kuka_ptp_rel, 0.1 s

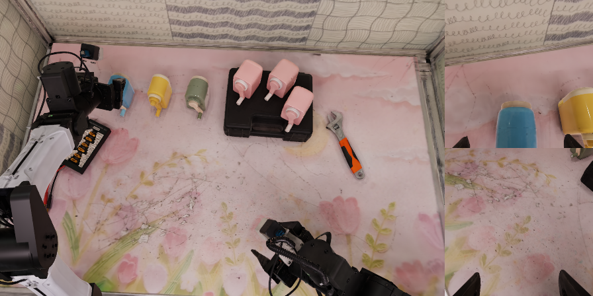R joints 57 49 30 -20 2 1, 163 -69 148, 46 62 -64, 81 -59 1, 69. L joints 6 110 74 -1 12 11, 536 330 140, 81 -13 -58, -17 -99 -2, 78. Camera 77 22 911, 35 1 -94, 5 -100 0

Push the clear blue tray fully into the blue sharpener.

R: GRIP(69.5)
L: PTP_REL {A1 0.04, A2 -1.01, A3 -1.03, A4 -0.14, A5 0.13, A6 -0.18}
L: GRIP(78.0)
